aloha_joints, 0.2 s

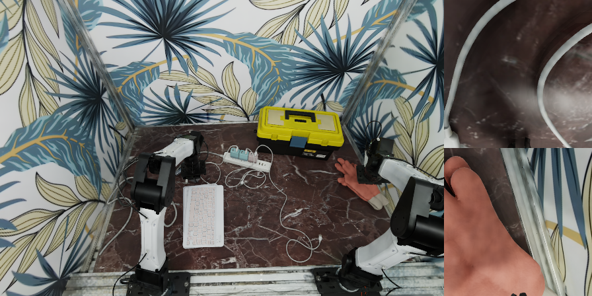R joints -23 94 58 -27 19 -14, 328 -502 84, 27 -47 -84, -29 -87 39, 0. L joints -14 123 91 -57 1 -21, 392 205 15, -2 -1 -100, 10 -99 1, 8. Camera -91 76 832, 63 1 -78, -2 -100 -3
[-0.238, 2.154, 1.597, -1.003, 0.021, -0.359, 0.08, -0.401, 1.635, 1.014, -0.464, 0.325, -0.250, 0.00]

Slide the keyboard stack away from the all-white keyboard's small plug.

[-0.239, 2.156, 1.596, -1.003, 0.010, -0.366, 0.08, -0.402, 1.653, 1.021, -0.444, 0.341, -0.251, 0.00]
